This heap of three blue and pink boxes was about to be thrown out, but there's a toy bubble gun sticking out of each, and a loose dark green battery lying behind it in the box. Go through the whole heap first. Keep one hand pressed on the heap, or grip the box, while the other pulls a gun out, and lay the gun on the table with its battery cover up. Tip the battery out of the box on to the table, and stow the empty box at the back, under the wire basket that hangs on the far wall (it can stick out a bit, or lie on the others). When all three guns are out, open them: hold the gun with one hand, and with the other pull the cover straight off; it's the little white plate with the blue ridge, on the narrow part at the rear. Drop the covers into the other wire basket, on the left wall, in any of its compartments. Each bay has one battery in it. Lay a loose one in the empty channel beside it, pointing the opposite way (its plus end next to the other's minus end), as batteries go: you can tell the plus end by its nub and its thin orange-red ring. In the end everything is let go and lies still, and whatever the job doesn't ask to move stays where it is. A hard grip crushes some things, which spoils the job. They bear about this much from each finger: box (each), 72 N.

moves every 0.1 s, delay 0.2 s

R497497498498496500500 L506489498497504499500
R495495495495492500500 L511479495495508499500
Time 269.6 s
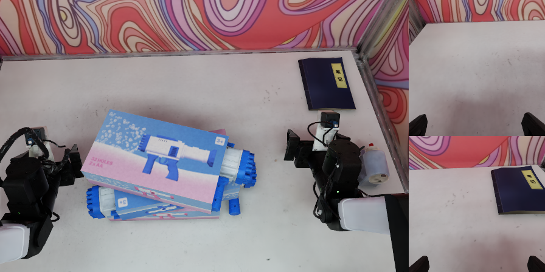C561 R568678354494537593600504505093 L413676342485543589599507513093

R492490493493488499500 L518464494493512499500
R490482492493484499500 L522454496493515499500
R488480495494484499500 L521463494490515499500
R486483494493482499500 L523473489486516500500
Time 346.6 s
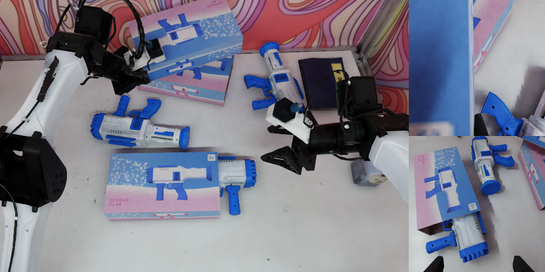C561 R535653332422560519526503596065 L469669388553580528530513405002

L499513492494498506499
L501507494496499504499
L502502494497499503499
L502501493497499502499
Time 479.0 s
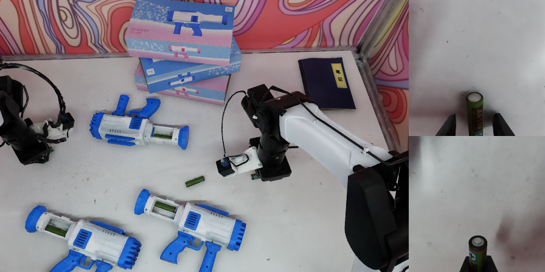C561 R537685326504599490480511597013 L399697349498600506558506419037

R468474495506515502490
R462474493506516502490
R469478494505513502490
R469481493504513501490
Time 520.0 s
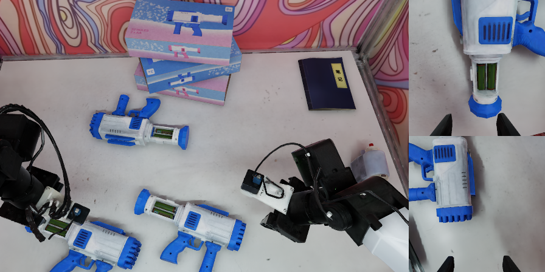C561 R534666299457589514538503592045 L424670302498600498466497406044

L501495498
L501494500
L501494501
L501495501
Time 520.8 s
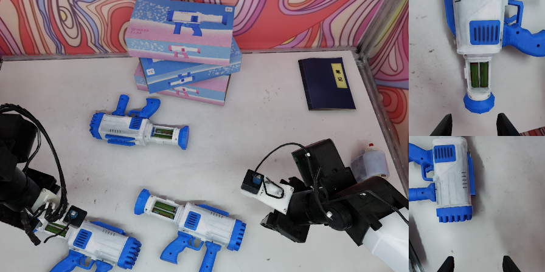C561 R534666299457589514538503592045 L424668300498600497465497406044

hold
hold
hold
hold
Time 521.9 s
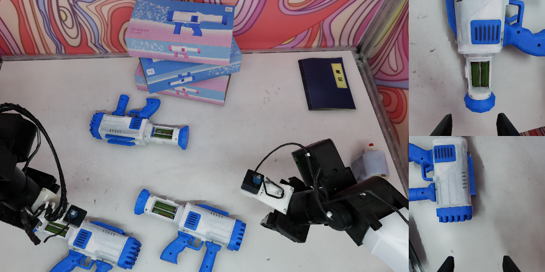C561 R534666299457589514538503592045 L424668301498600497465497406044

done
